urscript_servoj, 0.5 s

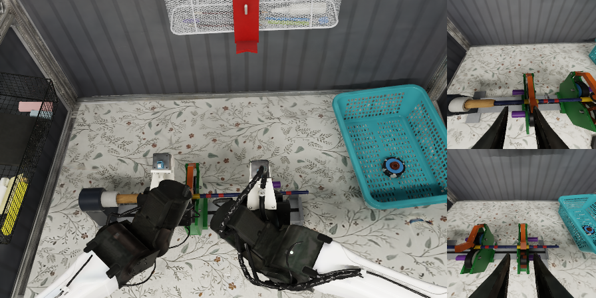R joints 59 88 73 -33 48 40, 299 -28 248, 86 2 -51, 3 -100 1, 35. L joints -40 71 56 -30 -31 -24, 317 156 226, 80 1 -60, -2 -100 -4, 35. Camera -16 -7 924, 53 7 -85, 2 -100 -7
servoj([1.0339, 1.5339, 1.2693, -0.5778, 0.8448, 0.6940]) # right
rq_move(156) # right
servoj([-0.6940, 1.2327, 0.9753, -0.5293, -0.5443, -0.4236]) # left
rq_move(156) # left

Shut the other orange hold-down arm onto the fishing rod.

servoj([0.9836, 1.5648, 1.1440, -0.4408, 0.7920, 0.6672]) # right
rq_move(126) # right
rq_move(154) # left
